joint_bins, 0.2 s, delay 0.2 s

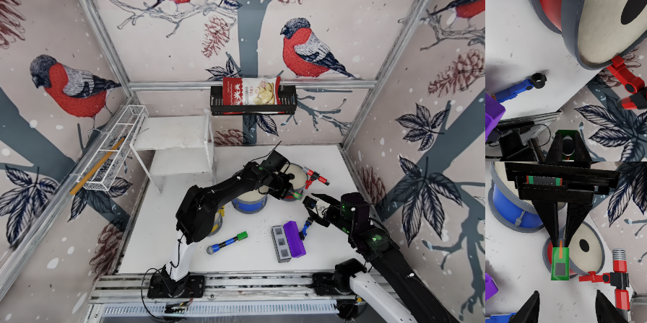R joints 18 35 33 -27 -8 -48, 242 -204 212, 77 40 -50, 64 -49 59, 51. L joints -48 120 105 -37 27 -100, 307 -146 174, 3 -70 -71, 68 -51 53, 11. Camera -124 59 879, 65 -1 -76, -1 -100 0

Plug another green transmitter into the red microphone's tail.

128 128 128 128 128 128 138 128 128 128 128 128 128 0
